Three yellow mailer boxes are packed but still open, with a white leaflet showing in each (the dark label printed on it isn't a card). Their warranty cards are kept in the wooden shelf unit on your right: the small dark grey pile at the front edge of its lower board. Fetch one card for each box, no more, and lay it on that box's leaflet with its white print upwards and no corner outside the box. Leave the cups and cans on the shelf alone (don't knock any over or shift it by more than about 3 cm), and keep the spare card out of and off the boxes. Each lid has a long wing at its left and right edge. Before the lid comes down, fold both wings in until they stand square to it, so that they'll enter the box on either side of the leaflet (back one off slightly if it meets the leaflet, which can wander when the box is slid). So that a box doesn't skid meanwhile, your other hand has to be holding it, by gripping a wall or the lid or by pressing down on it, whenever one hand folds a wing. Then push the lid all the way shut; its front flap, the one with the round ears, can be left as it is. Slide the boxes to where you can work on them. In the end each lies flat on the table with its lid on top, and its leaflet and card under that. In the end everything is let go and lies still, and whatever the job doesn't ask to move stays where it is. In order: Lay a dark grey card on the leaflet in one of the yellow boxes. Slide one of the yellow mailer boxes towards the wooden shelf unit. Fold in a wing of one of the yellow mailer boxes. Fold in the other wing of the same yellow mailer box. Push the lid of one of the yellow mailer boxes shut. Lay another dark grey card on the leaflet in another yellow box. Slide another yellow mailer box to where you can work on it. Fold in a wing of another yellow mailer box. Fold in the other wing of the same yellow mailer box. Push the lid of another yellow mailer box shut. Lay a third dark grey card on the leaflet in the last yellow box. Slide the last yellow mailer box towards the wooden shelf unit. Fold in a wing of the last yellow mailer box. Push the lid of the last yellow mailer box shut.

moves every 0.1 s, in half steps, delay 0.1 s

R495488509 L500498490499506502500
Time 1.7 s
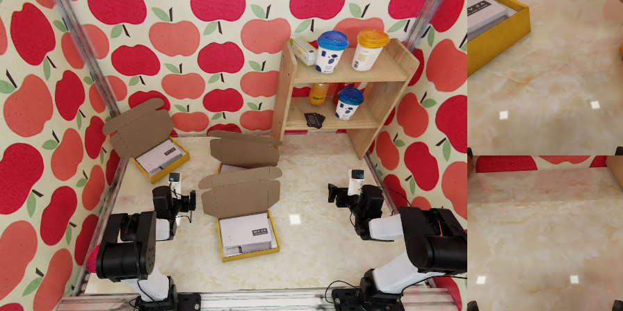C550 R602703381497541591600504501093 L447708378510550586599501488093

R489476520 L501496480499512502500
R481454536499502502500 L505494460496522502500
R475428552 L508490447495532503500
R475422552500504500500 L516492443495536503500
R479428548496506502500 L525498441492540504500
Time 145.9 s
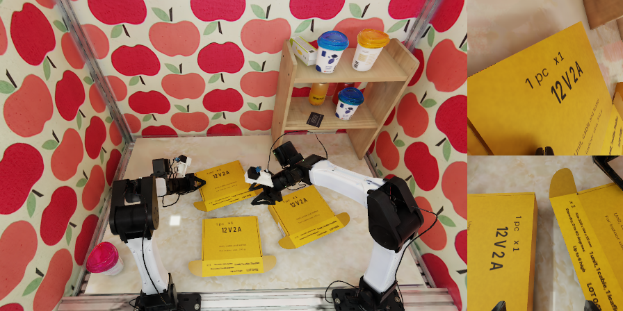C550 R513687358423564491492505600054 L469710388575550543563426476000

R483472499507494514500 L483528470474494507500
R488484498505494509500 L483500476482496503500
R494492498502496504500 L488470480488498498500
R498496499 L489456485494500495500
L488430495501502493514
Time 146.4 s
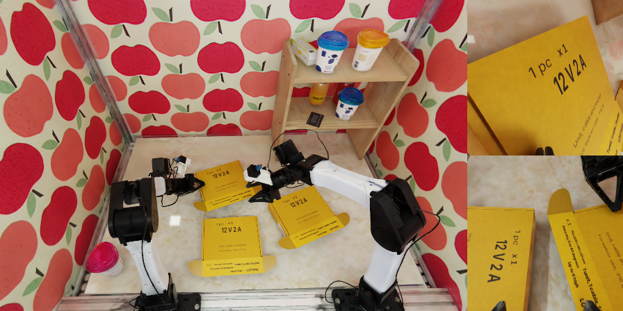C550 R510683359420559491489500599054 L468708386573554542565427480000

L487416500504504493506
L491430498502504491500
L493436489499504489506
L496448483495504491511
L496450483493504489506
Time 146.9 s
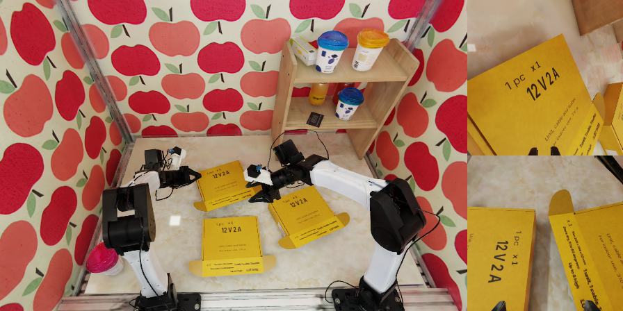C550 R510683358419559491489500599054 L465696387573553544566428477011

L496452486495504491500
L497456487495504491521
L497464487495502491521
L499466489495502491511
L498466490498502490500
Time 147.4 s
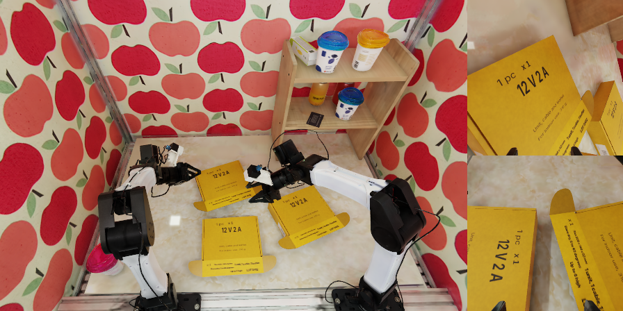C550 R511683358420559490488501599054 L464690385573553543566428478034

L498464493498502490500
L498466493499502492500
L498468493499502492516
L501472493499504492516
L501476496499504492509
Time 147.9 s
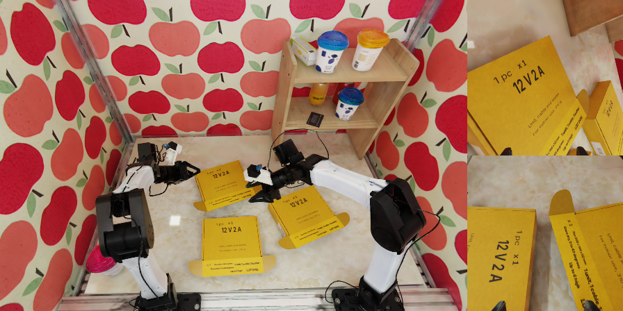C550 R510683358420559490488500599054 L463688384573553543566428478045

L501478496499502492500
L501482496498502490500
L501482496498502490500
L501482496498502490500
L501484498499502492500
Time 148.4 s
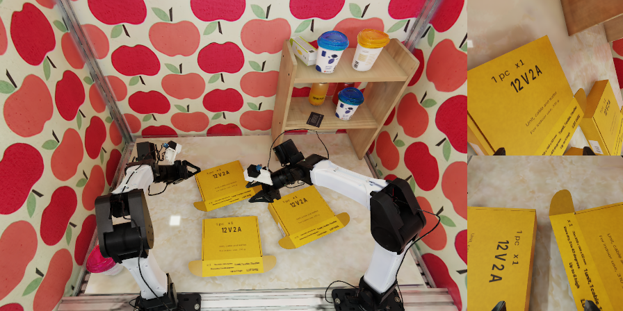C550 R510683358420559491488500599054 L463686384574552543565427478049

L501492498
L503496500
hold
hold
hold
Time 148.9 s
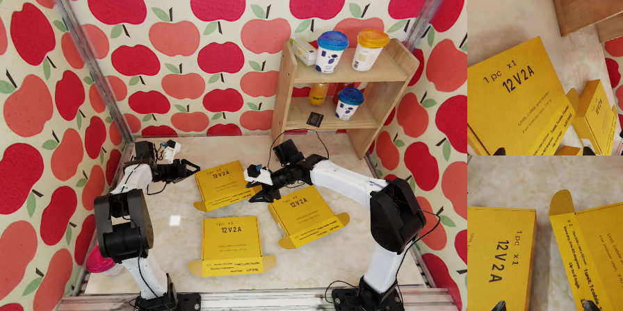C550 R510683358420559491488500599054 L463684384576550542562425477049

L500504500
hold
L500504500
L500504500
L500504500
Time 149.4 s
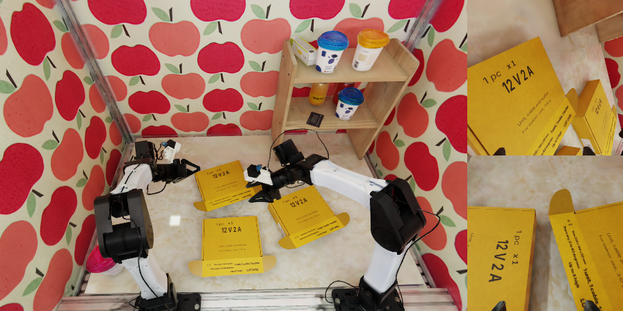C550 R511683358420559491489500599054 L463684384576550542562425477049

hold
L499504502
hold
hold
hold
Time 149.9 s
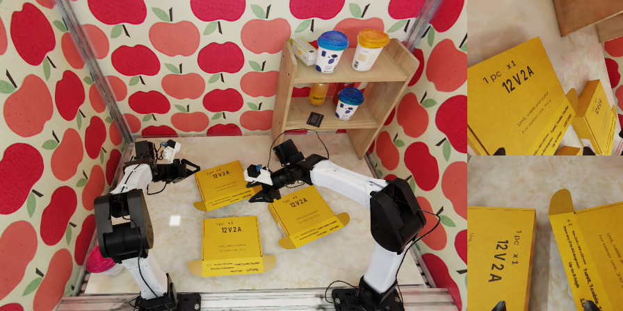C550 R511683358420559491489500599054 L463684384576550542562425477049

hold
hold
hold
hold
hold
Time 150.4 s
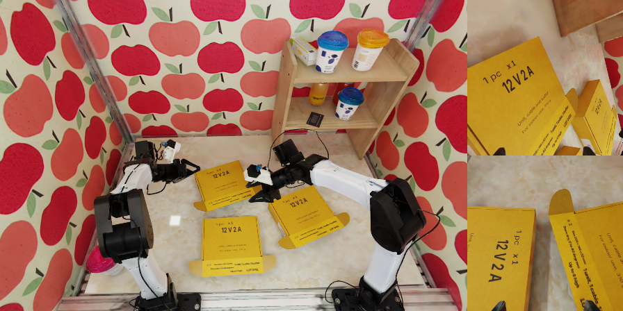C550 R511683358420559491489500599054 L463684384576550542562425477049

done
